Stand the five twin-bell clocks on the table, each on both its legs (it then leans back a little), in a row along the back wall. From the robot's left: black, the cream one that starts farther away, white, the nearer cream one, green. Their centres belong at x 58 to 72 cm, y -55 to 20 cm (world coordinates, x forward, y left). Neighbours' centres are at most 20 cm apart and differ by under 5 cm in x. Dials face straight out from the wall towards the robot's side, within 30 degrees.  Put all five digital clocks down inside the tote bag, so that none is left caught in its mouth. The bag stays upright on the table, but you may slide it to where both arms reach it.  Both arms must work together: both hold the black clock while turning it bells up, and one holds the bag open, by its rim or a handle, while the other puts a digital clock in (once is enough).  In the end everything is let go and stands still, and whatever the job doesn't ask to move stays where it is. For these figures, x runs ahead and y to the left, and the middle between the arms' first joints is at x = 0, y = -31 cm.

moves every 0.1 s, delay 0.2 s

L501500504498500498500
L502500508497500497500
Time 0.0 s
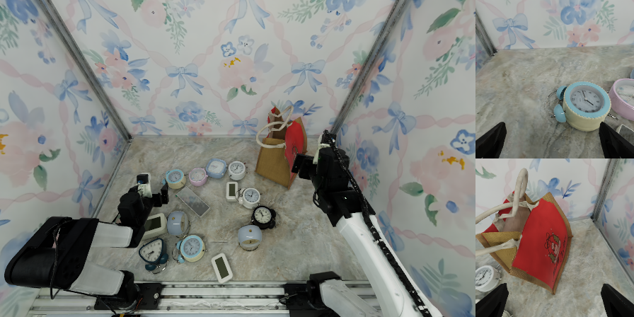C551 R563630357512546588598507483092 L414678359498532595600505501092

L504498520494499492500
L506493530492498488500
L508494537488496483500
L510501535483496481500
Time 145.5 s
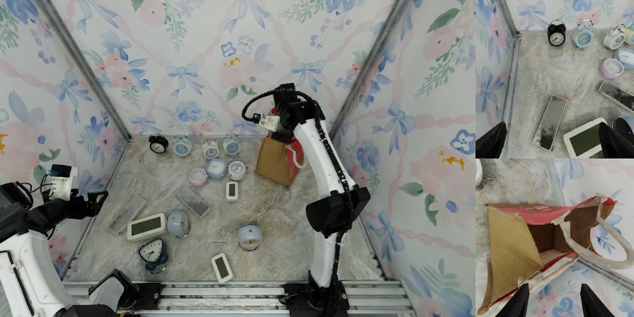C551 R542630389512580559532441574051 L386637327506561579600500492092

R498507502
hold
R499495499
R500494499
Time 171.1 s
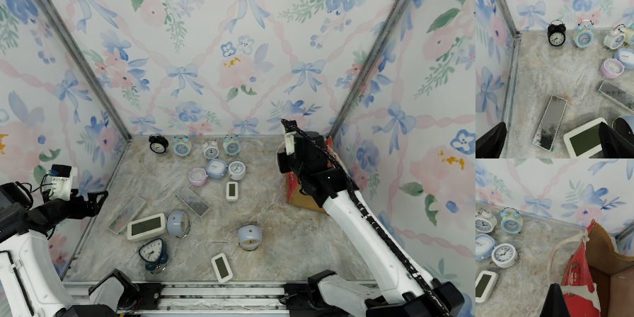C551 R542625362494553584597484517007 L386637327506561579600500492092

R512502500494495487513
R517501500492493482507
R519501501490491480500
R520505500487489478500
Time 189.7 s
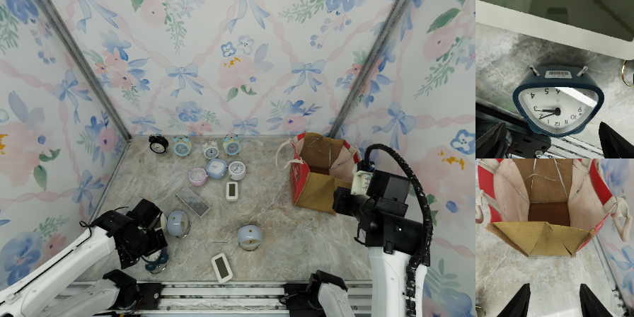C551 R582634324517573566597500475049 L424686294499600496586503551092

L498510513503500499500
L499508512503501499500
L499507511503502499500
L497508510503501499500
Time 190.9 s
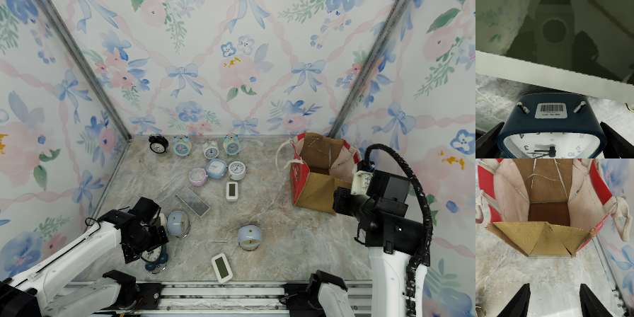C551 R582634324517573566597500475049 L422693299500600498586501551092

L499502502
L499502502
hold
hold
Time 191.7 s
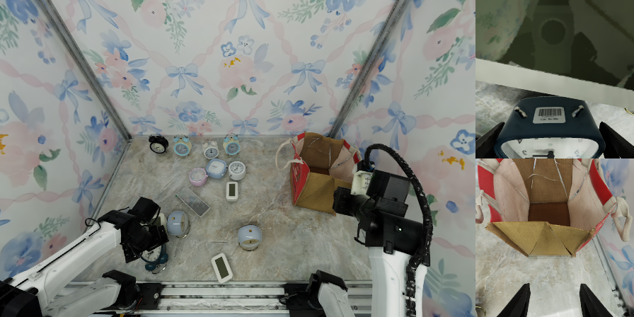C551 R582634324517573566597500475049 L422693300501600499586500551092

L500500499500500500474
L500500499500500500474
L500500499500500500479
L500500500500500500479
L500500499500500500479
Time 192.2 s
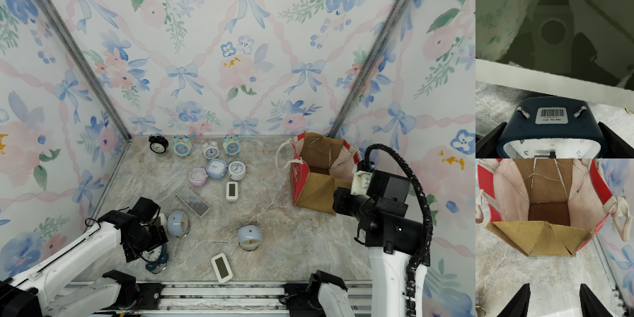C551 R582634324517574566597500475049 L422693300501600499586500551088

L501496498
L502492496
L505481491
L507471488
L509457489
L509448491500500500490
L511447496499504500490
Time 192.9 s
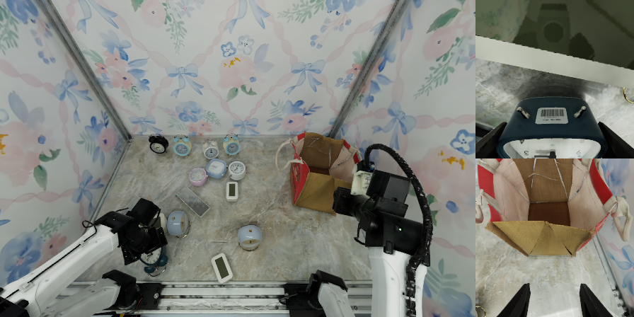C551 R582634324517574566597500475049 L423689297501600499587500549088

L512450498497508501490
L516459503497515501490
L519466508497520502490
L523472511497525501490
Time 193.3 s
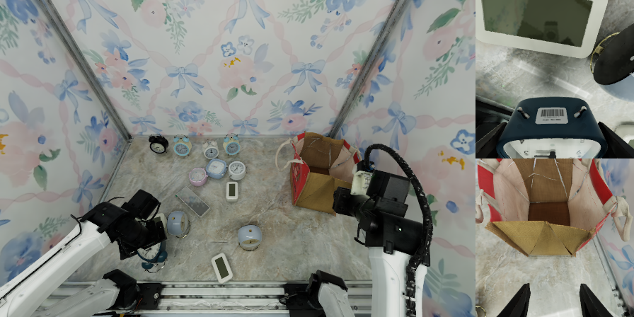C551 R582634324517574566597500475049 L428674299501600502590498544088

L526473513498527501490
L529476514499528500490
L531478513500529500490
L532481512500529500490
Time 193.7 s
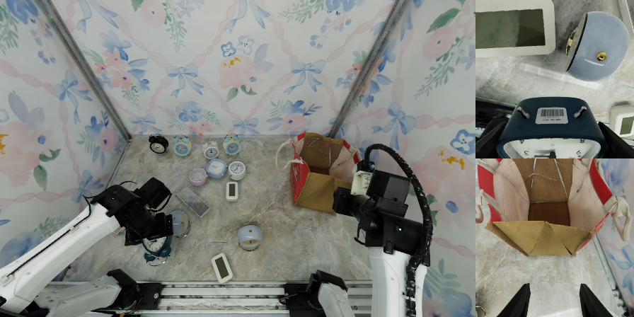C551 R582634324517574566597500475049 L435666303500600499598500522088

L533482511500529500490
L535484511500529500490
L536486510501529499490
L537494509501529499490
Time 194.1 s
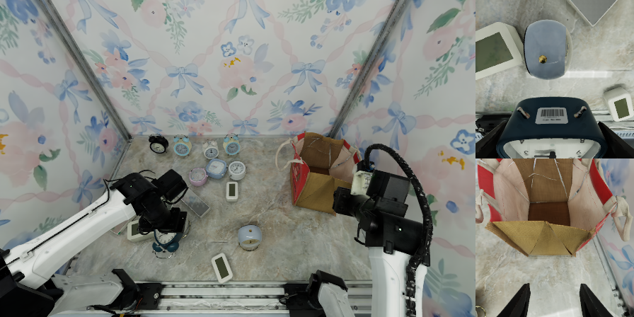C551 R582634324517574566597500475049 L445662307499600498600501493088

L538501508501529499490
L539511507501528499490
L541518508502527498490
L535515507502521497490
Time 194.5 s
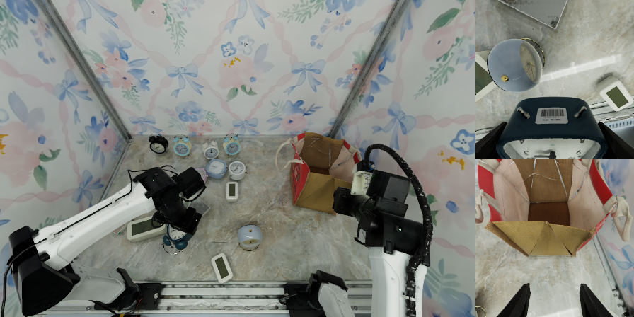C551 R582634324517574566597500475049 L456662309498600497594501466088

L532520507503518497490
L530525506503517497490
L526525504503515497490
L520532503502512498490
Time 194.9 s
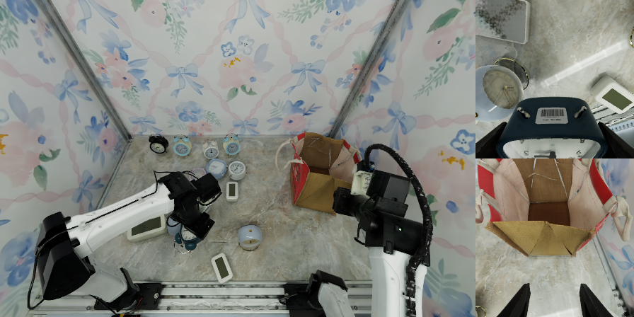C551 R582634324517574566597500475049 L464670310497600497585501447088

L516533504502508497490
L514529504502506497490
L513526504502504497490
L513522504503503497490
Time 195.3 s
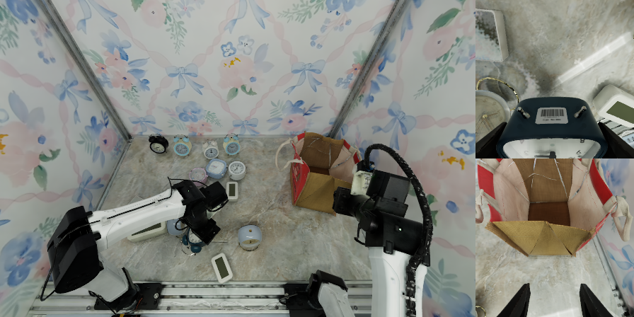C551 R582634324517574566597500475049 L468680310497600497579501438088

L511519503502503497490
L510517502502502498490
L509513502502502498490
L508511502502502498490
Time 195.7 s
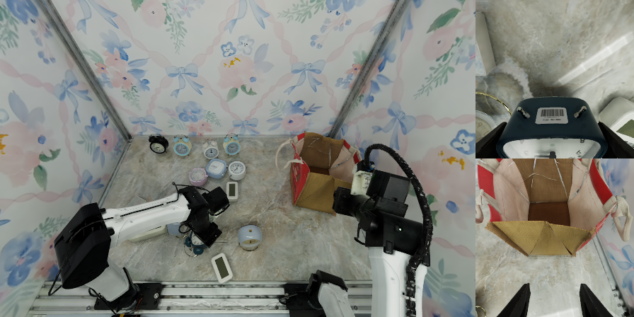C551 R582634324517574566597500475049 L469687310497600497578500437088

L508510501
L507510501
L507508500
L506507500
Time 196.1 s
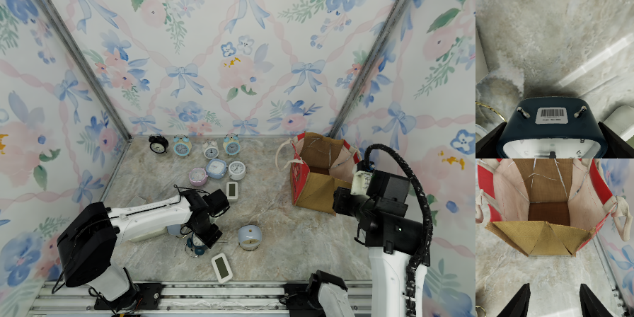C551 R582634324517574566597500475049 L469691310498600498577500437088

L506507500
L506505500
L505504500
L505502500
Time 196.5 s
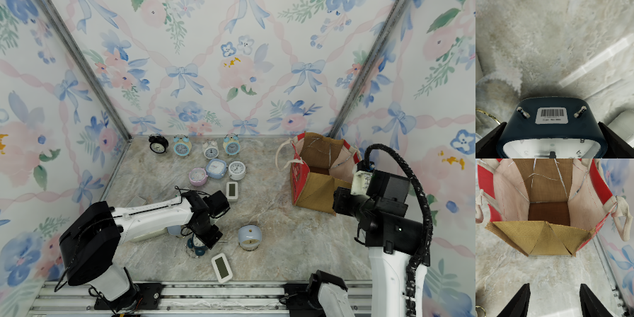C551 R582634324517574566597500475049 L469693310498600498577500437088

L505502500
L505502500
L505502499
L505502500
L504502500
L503502500
L502502500
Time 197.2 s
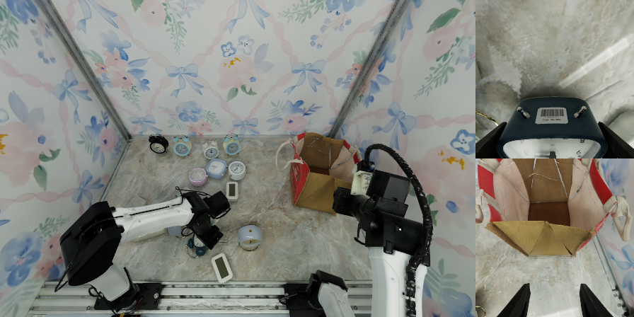C551 R582634324517574566597500475049 L470693310499600499577500436088

L502502500
L502502500
L501502499
L500502499
L500502499
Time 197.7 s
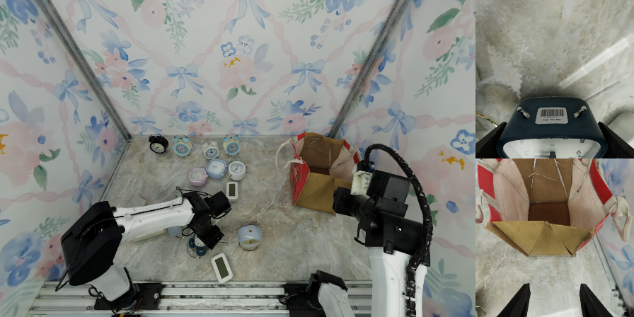C551 R582634324517574566597500475049 L470693310499600499576500435088

L500502499
L500502499499500500514
L500502499499500500505
L500502499499500500505
hold
L500496500
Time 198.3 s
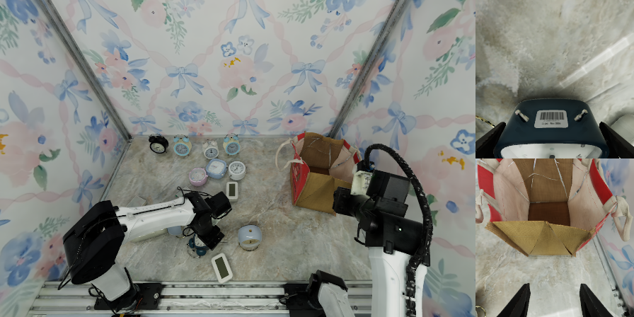C551 R582634324517574566597500475049 L471694310498600499576501435091

L500496499
L500496499
L500496500
R497500501499498499540 L500493500
R495501501498495498540 L500490501
R488502501496490496524 L500481501
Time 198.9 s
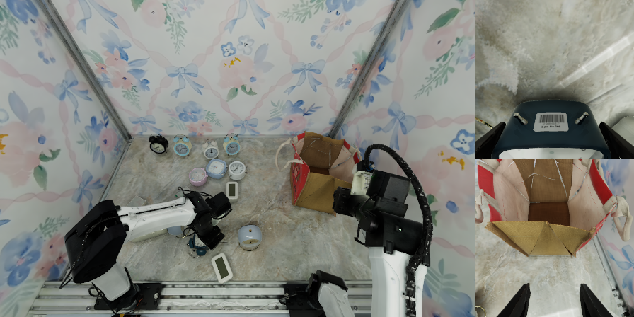C551 R582634324517574566597500475059 L471695310498600498576501435091

R482502502494485495500 L500473501
R476502502492481493500 L501460502
R474501502491479492500 L500453502
R474500500492478491500 L493451505500497498500
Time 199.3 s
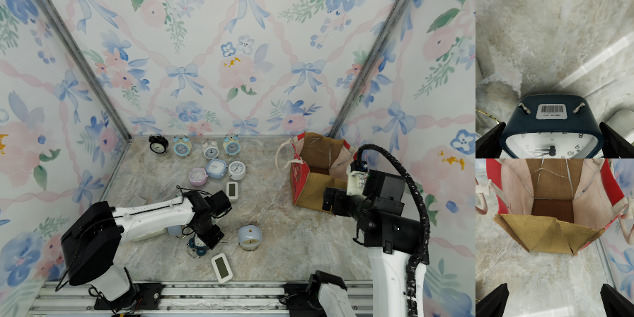C551 R579635324513576564599495485091 L471691311499600499576500435091

R476500498492478491500 L484454508499495497500
R483499497494484493500 L482466506498495498500
R485499497495485493500 L476473513498493496500
R484498496496485494500 L473478518499493493500
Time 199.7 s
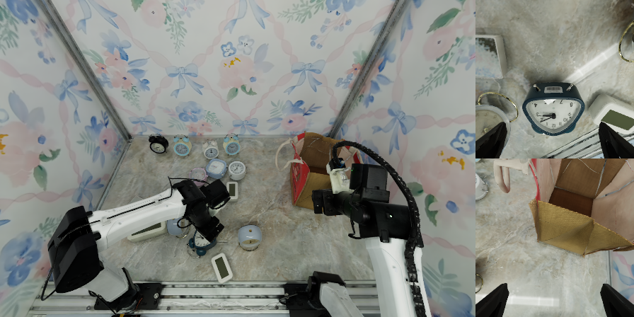C551 R570637325505581558599488508091 L471677313503600501577499437091

R483498496496484494500 L470477523500492490500
R482499498495484494500 L468477524502491488500
R483499498495484493500 L469479521503492488500
R483500499495484493500 L468482520503493488500
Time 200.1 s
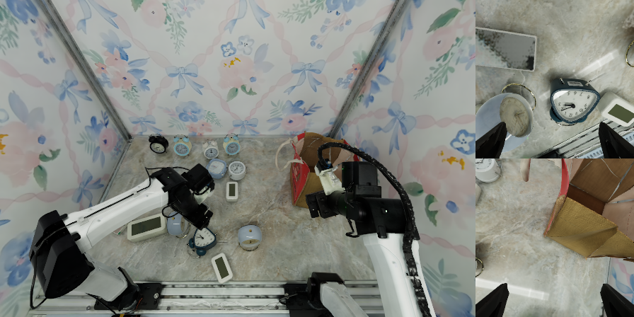C551 R565638325501584554596483524091 L462670320510599502583493445091

R488499498497488495500 L477489512501496491500
R488499500497488495500 L477490512503496491500
R486499502497487495500 L475489512505495490500
R482500504496485494500 L469485516507493488500
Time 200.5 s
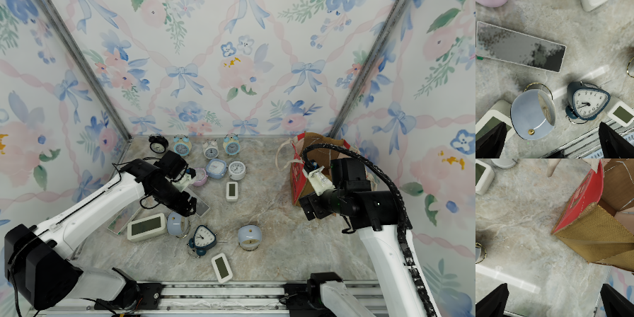C551 R561639325498587550590480539091 L451664327519598507587486453091

R486500503497489496500 L476486515507495490500
R486500503497489495500 L477486514509496491500
R485500503497487495500 L475487512510496491500
R481501505497485494500 L467484514512494491500
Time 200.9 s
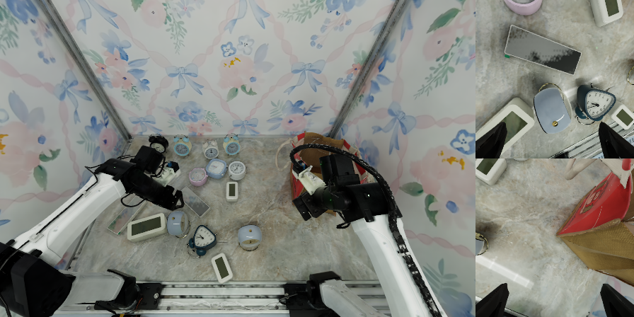C551 R556641326496589546583477551091 L441660331526596514590481461091

R486501504498488496500 L475485513510495493500
R486501503498488496500 L477485511512496493500
R484500503498487495500 L474485509513496493500
R479501505497484495500 L465482509515494493500
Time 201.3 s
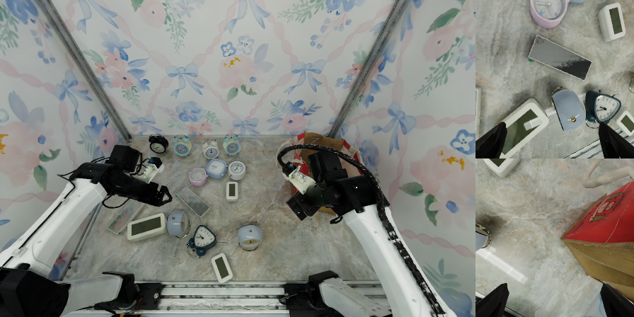C551 R551642328495591542575476562091 L431657334530592525592479466091

R484501503497488496500 L475484509513496495500
R485502502497488496500 L477484508513497496500
R483502501498486495500 L474485506514497497500
R479502502497484494500 L466483504516494497500
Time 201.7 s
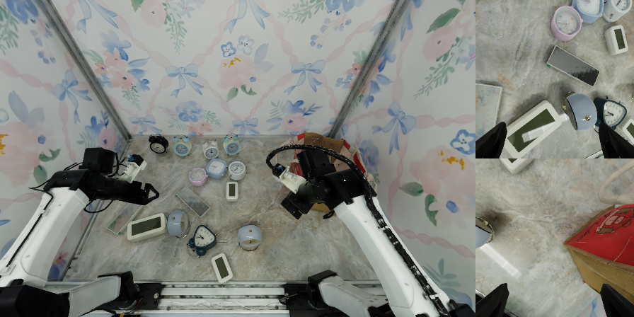C551 R546644329494592538565475572091 L421653335531588537594478472091

R477504502497483494500 L462479502518493499500
R476505501496482493500 L464478500519495501500
R478505500497483494500 L467479500519496501500
R477505499497483494500 L467479498519496503500
